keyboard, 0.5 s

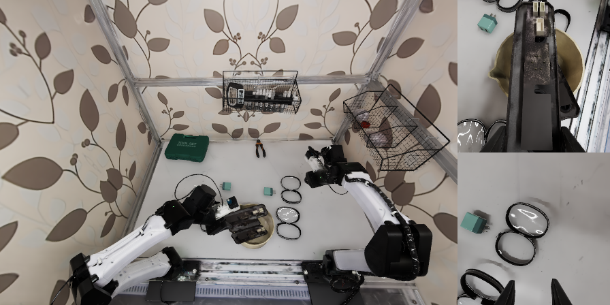R 328 717 465, -14 88 46, 96 1 28, 31. L -37 707 287, 61 77 18, 30 -1 -95, 49. Camera 887, -3 75 66, 100 4 0

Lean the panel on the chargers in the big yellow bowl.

R> x1 L> a1 f2 s24 k1 q2 j1 x10
